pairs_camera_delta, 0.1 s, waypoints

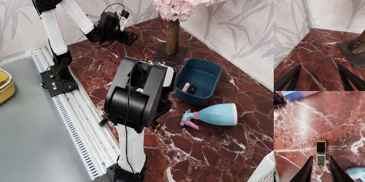R 58 101 876, -12 60 79, 76 -46 46, 42. L -41 -292 1187, 58 -23 78, 77 48 -43, 93. Camera 738, 0 -70 -72

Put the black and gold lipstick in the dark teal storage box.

R: position x=-3 y=+14 z=+20 rotation rx=-0.2 ry=+1.0 rz=+0.7 grip=+1 | L: position x=+0 y=+0 z=+0
